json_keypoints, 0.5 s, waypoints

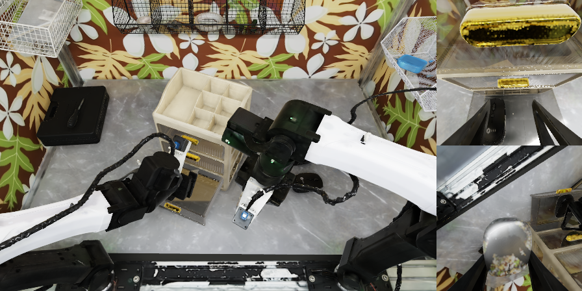R 139 -71 198, 7 10 -99, 50 86 12, 55. L 249 105 123, 76 -34 -56, -43 -90 -4, 67. Camera -149 17 761, 60 0 -80, 0 -100 0
{"right": {"points": [130.8, -83.2, 317.1, 120.3, -103.1, 193.5, 157.7, -39.1, 202.6]}, "left": {"points": [158.1, 145.1, 190.2, 230.1, 65.6, 120.9, 267.6, 144.1, 124.5]}}

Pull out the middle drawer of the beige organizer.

{"right": {"points": [120.2, -110.7, 329.4, 123.2, -112.0, 208.2, 139.9, -83.2, 213.0]}, "left": {"points": [175.0, 134.9, 199.5, 253.3, 52.9, 140.4, 288.9, 133.6, 141.4]}}
